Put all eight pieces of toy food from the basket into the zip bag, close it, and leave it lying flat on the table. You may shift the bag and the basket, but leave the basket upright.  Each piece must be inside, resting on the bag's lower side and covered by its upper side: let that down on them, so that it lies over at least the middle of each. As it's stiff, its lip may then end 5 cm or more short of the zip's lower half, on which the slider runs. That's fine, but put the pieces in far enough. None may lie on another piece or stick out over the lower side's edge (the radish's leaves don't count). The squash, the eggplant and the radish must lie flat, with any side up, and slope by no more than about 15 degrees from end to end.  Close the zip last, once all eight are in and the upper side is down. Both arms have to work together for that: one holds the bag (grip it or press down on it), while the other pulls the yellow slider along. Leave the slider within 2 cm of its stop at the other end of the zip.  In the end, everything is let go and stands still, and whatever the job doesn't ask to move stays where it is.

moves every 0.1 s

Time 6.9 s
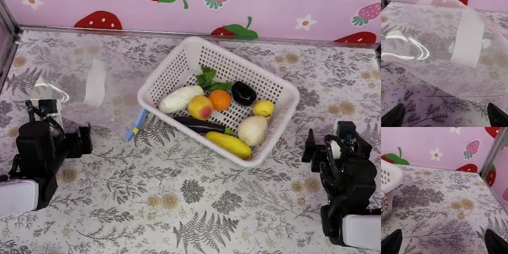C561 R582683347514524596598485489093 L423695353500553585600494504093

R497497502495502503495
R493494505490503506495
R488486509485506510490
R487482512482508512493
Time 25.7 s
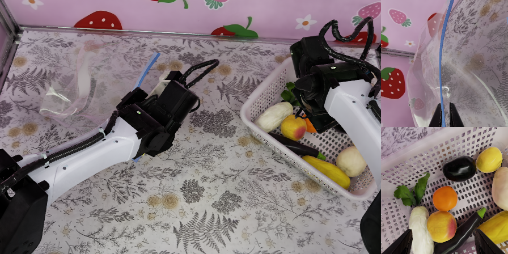C561 R573672356539586533546513412070 L464669358459551576556580477008

L515475455492514494493
L516477454491514493493
L517478454491515492493
L517479455489515491493
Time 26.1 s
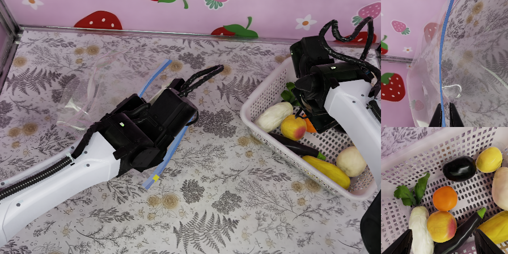C561 R573672356539586533546513412070 L468658345472557578558574466008

L517478455488515489493
L517473458487514487493
L518467460487513485493
L516470467488511486493
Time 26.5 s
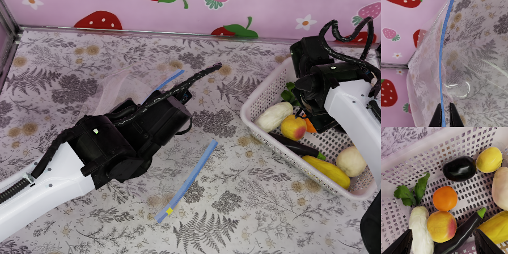C561 R573672356539586533546513412070 L472647335488566574561564453008

L514478471488509488493
L510492479490507492493
L508501485492505495493
L507505490495504497493
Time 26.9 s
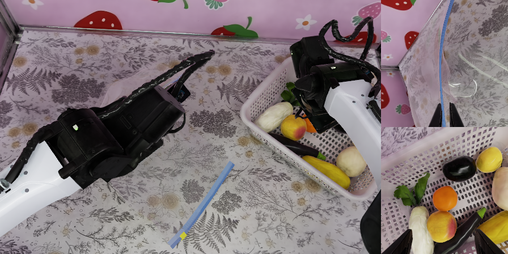C561 R573672356539586533546513412070 L473643330495572569563556446008

L507502493497504497493
L508500495498504497493
L508500495498503497493
L507499496499503497493
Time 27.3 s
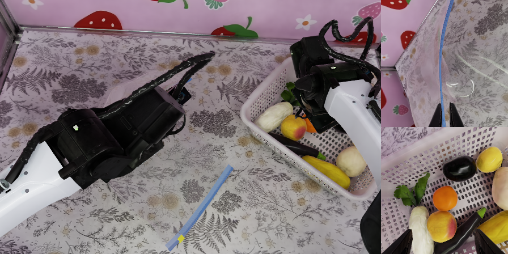C561 R573672356539586533546513412070 L474643329497574568562554444008

L505498497
L502498499
L501498500
hold
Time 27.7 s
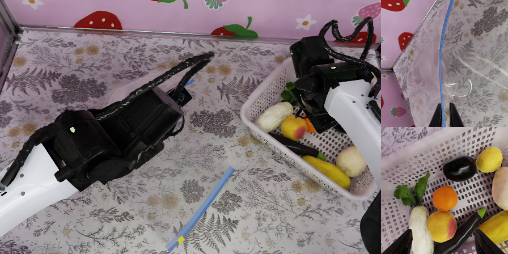C561 R573672356539586533546513412070 L474643328500574567563553443008

hold
hold
hold
hold
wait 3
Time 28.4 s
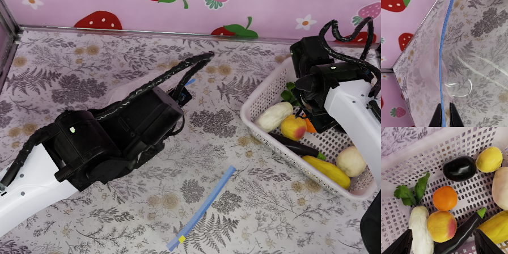C561 R573672356539586533546513412070 L474643328500574568563552443008

hold
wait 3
R503514504 L491495510497500498493
R505528508 L482488519494501495493
R508539512 L475482526492501491493
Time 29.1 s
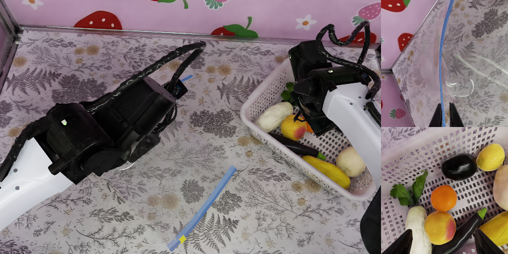C561 R573676355539586533547513413070 L471640332502575566565549442008

R508544518 L473481529490502490493
R511548521 L476488525488505490493
R512550521 L478495523486507490493
R512550520 L477499521485507490493
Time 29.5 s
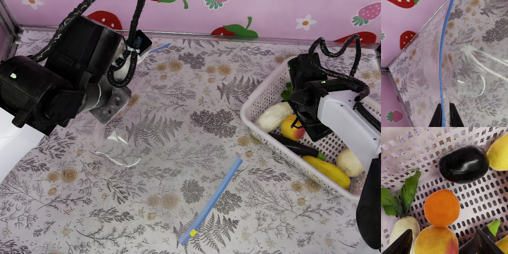C561 R576689359539586532546512412070 L461633343508579561572538441008

R512548521 L477500520485508489493
R510537518 L479501518485508488493
R508526514 L482503515486507488493
R505515510 L488504510488507490493
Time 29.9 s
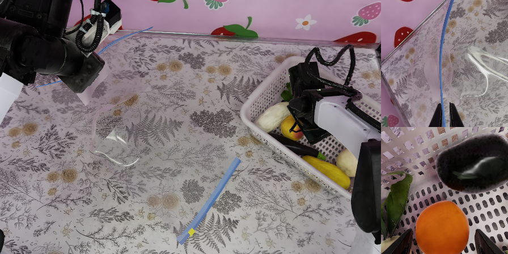C561 R578698362538586533547513413070 L451632353517584552574525437008

R504510508 L492505506489507491493
R504511504 L494505503490506492493
R504512502 L493505503492504492493
R504512501 L494505502492503493493
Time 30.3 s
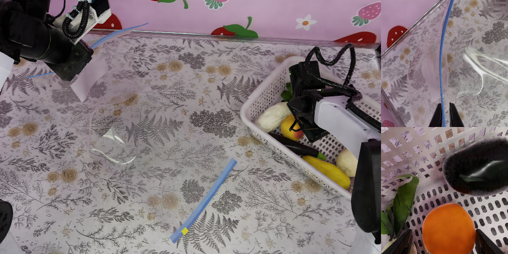C561 R578698363538585535547515413070 L448632356523585547573516434008

R505512501 L495505501493503494493
R504511500 L496504501493503494493
R503506500 L496505501493503494493
R501502501 L497505500494502495493
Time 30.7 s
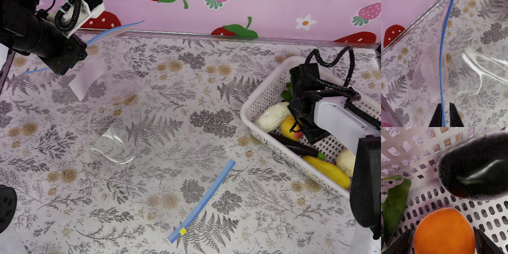C561 R579701363538586534547513413070 L446632358526586544573512433008

L498506499495502495493
L499506499495502495493
L499505499495502496493
L499505499495501496493
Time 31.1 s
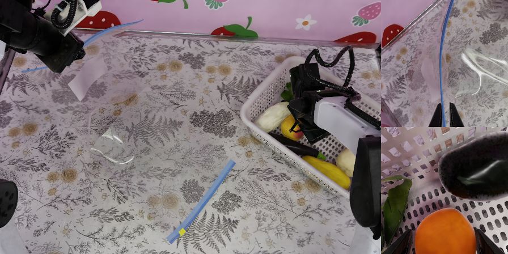C561 R579701363538586534547513413070 L445632359527586543573510433008

L501505498496501497493
L501505497496501497493
L501504497496501497493
L501504497496501497493
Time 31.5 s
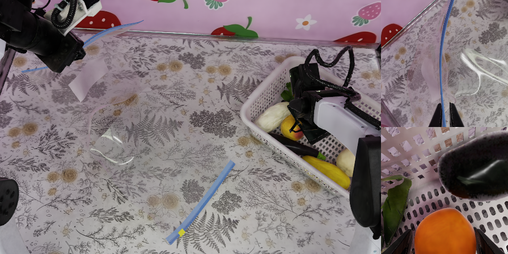C561 R579701363538586534547513413070 L445632358528587541573509432008

L500504498497501497493
L500504499
L500503499
L501503499
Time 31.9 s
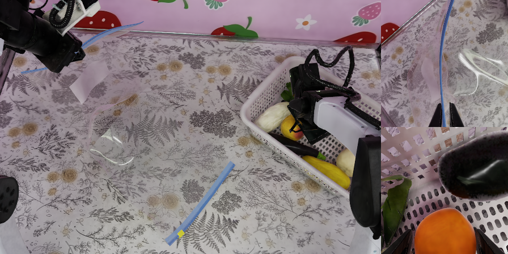C561 R579701363538586534547513413070 L445632358530587540573506432008

L501503500
L500503500
hold
hold
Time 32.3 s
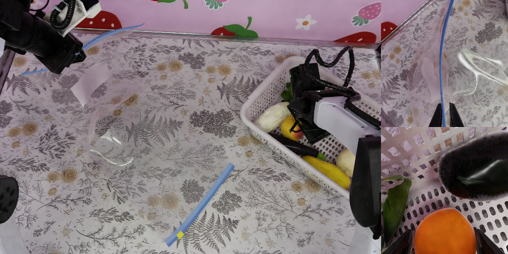C561 R579701363538586534547513413070 L445633358531587539573505431008

hold
hold
L500498501
R500499500500501500460 L500498501
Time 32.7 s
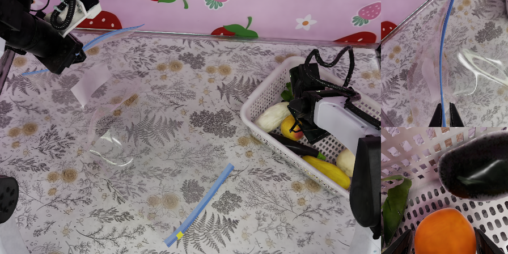C561 R579701363538586534547513413063 L445634358531587538573505431008

R500499500500500500460 L500498501
R500499500500500500460
R500499500500500500460 L500498501
R500499500500500500460
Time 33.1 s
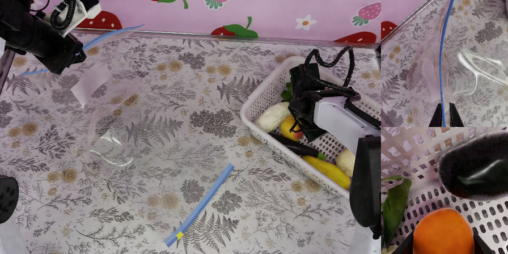C561 R579701363538586534547513413055 L445634358531587538573505431008

R500499500500501500460
R500490500
R500481500
R500460500
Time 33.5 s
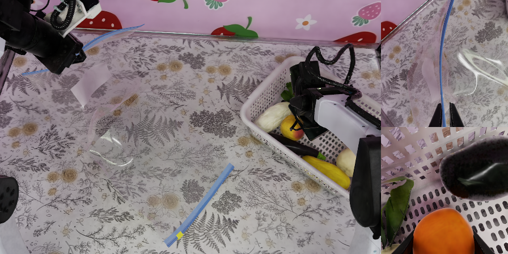C561 R579699364538586533547512412055 L445633358531587538573505431008

R500443499
R500427498
R500416495
R501431492
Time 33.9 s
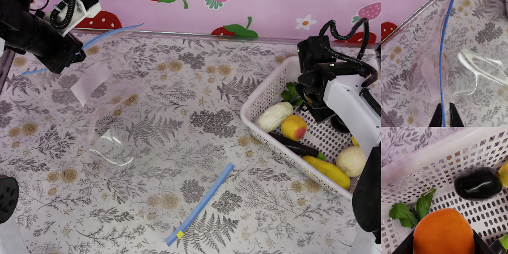C561 R579680367538586535547514413055 L445633358531587539573505431008

R502452488
R502477485497500499490
R501490487497500499490
R501490492
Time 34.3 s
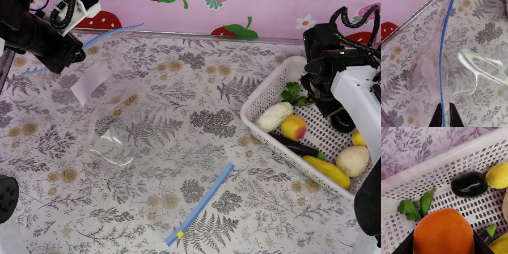C561 R579674365538587532547511412055 L445633358531587539573505431008

R500489496
R500488497
R500488498503500500490
R500488499503500500490
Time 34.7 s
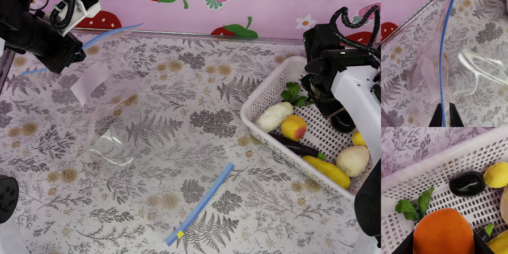C561 R579674364538587531547511412055 L445633358531587539573505431008

R500489499
R500493499
R500498500
hold
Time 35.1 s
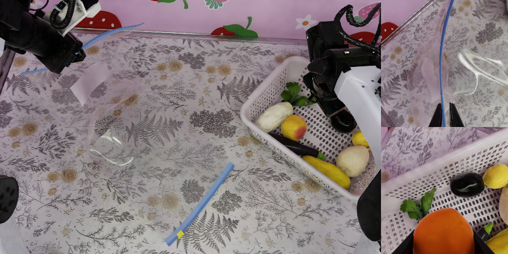C561 R579671364538586533547513413055 L445633358531587539573505431008

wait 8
R486500496500497500490
R472499492500494500490
R461498489500491500490
R454496486500490501490
R456494486500491501490
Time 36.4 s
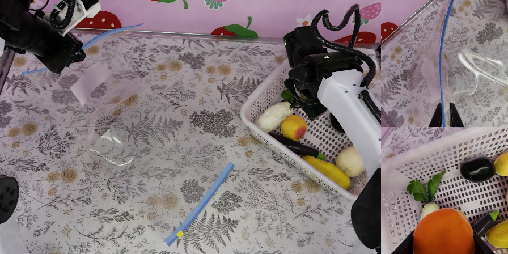C561 R567671362535586537556513418055 L445633358530587539573505431008

R459494485500492502490
R460496484499492501490
R459496483499492501490
R458496482499492501490
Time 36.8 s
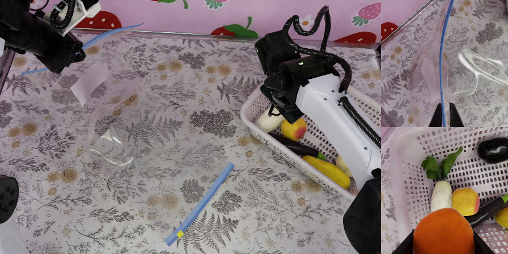C561 R553670359530587540564513425055 L445633358530587539573505431008

R459495483499492502490
R459493484500492502490
R459492486500492502490
R457490487501492502490
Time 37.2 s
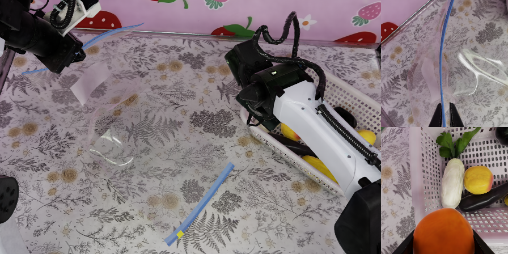C561 R539669354525587542572513432055 L445633358530587539573505431008

R456490488501492502490
R457495488500492502490
R458500488498492501490
R458506488498492500490
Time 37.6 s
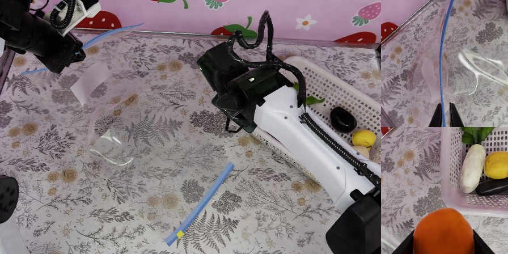C561 R525665351518586547579517441055 L445633358530587539573505431008

R457510487497491499490
R456513486498491499490
R456513488499491499490
R457515489500491500490
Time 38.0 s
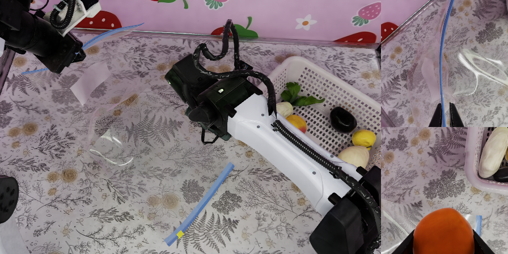C561 R511667347512587548585516450055 L445633358530587539573505431008

R457516491500492500490
R456517492501492500490
R454517494502492500490
R454518493503491500490
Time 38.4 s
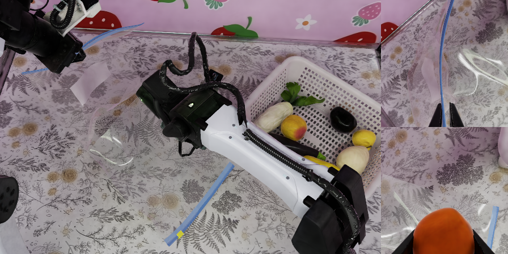C561 R497671343508587550590515459055 L445633358530587539573505431008

R454518493504491500490
R455518493504491500490
R454518494504491500490
R454518494504490500490
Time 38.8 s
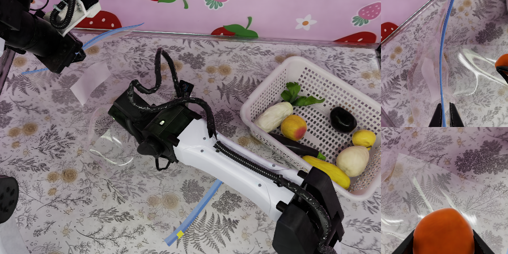C561 R484676340503585552593517468055 L445633358530587539573505431008

R454518494504490499490
R454518493504489499490
R454519493504489499490
R455519491503489499490
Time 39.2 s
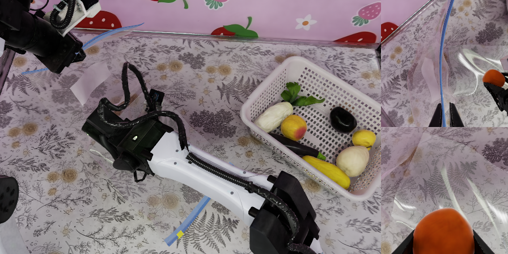C561 R470681337497583555596517479055 L445633358530587539573505431008

R454519491503489499490
R454520491504489499490
R455521491504489498490
R460526494503490498490
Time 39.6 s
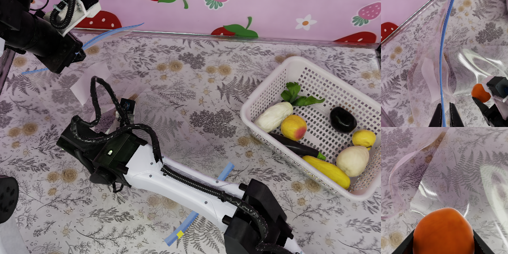C561 R456685334490581557598519490055 L445633358530587539573505431008

R466529498502492498490
R477528500502494497490
R485527503501495497490
R491524504501496497490
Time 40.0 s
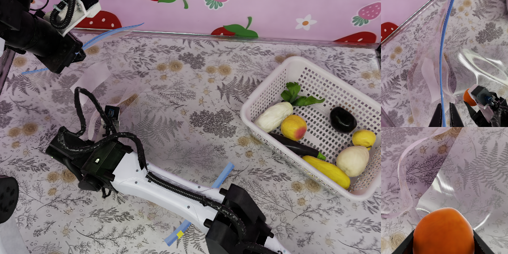C561 R450692334489581557598517495055 L445633358530587539573505431008

R491521505501497499490
R491519506
R491518507
R492518506
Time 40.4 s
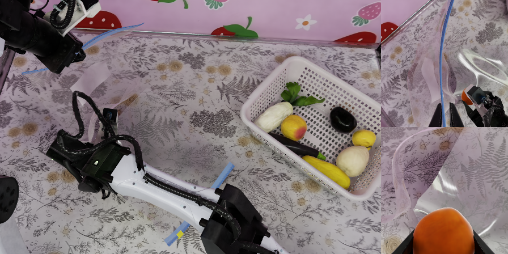C561 R448696335489581558599516497055 L445633358530587539573505431008

R492516505
R493516505
R494516506
R495515506
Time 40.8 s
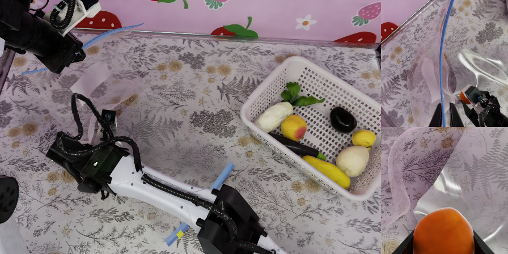C561 R447698336488581558599516497055 L445633358530587539573505431008

R496513505
R497512505
R497511504
R497511504
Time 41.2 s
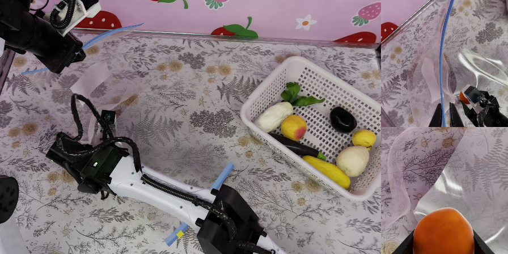C561 R447699336488581558599517498055 L445633358530587539573505431008

R497511504
R498510504
R499506502
hold
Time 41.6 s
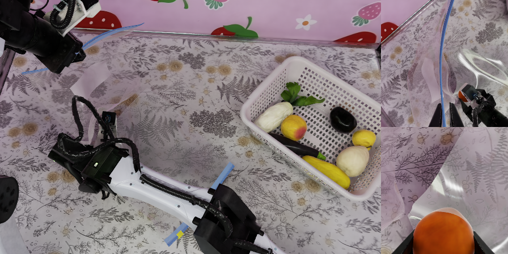C561 R447702337489581558599516498055 L445633358530587539573505431008

R498497500
R498497499
R499497499
R499498499
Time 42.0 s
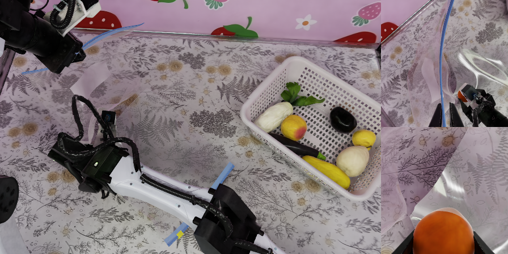C561 R447701337488580558599516498055 L445633358530587539573505431008

hold
hold
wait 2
R500499499500500500514
R500499499500500500514
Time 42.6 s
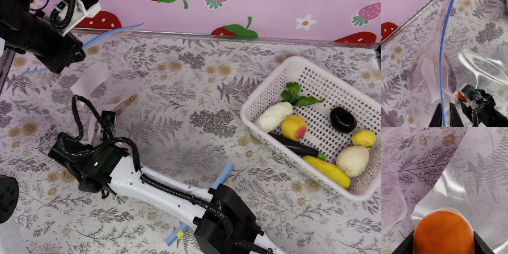C561 R446701337488581558599516498061 L445633358530587539573505431008

R500499499500500500513
hold
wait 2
R503486491
R505472482
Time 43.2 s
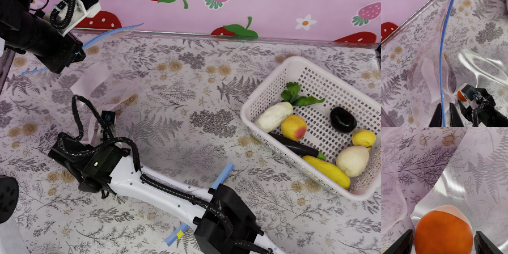C561 R447701337488581558599516498068 L445633358530587539573505431008

R518456479499499499500
R527439477
R536443486499499501500
R540456498499499502500
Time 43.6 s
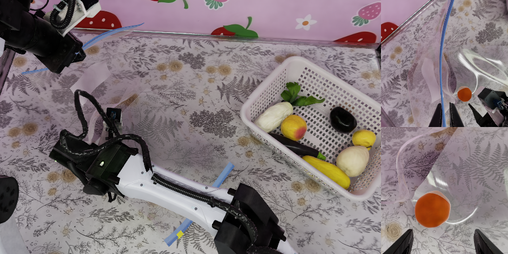C561 R454687331488582556599515500068 L445633358530587539573505431008

R542476504498498501500
R544489511497497500500
R543491513497496500500
R540486512498496502500
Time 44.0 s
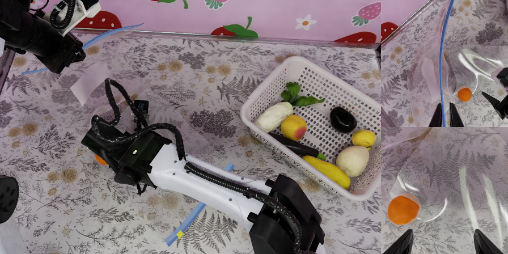C561 R470684333490585552599512500068 L445633358530587539573505431008

R537481509499495503500
R536480508499494503500
R537482508499494502505
R539485509498494501505
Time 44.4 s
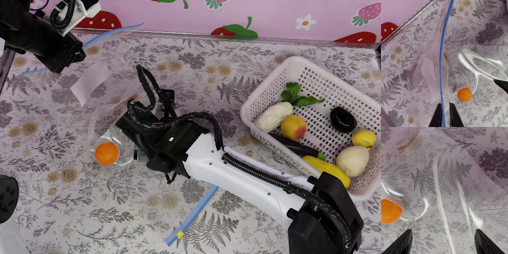C561 R483679336488585550599513502071 L445633358530587539573505431008

R540487508498494501500
R541487507498494500500
R541488506498494500500
R540487506497494500500
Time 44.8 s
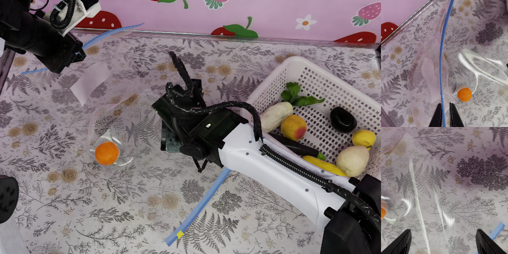C561 R497675339486587548599513504072 L445633358530587539573505431008

R541489505497494500500
R542491503496493499500
R543493501496493499500
R543493500495493498500
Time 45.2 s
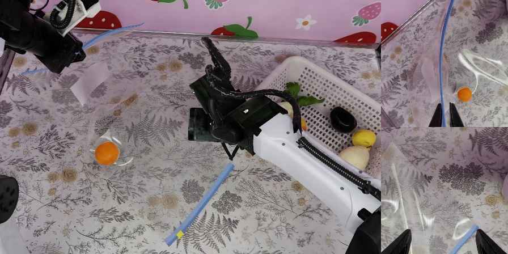C561 R510671343485587546599514507072 L445633358530587539573505431008

R543495500495493498505
R543496499495492498505
R544499498495492499500
R544501498495492499500
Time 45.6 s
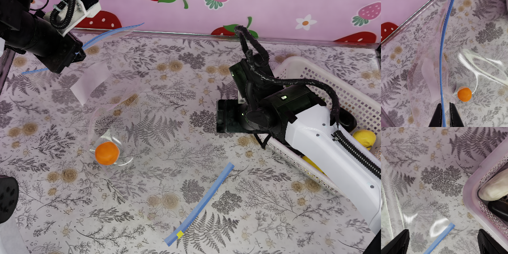C561 R525669346485589543599513509077 L445633358530587539573505431008

R543502499495492499500
R541503499495492499500
R540505498495491499500
R540506497495491500500
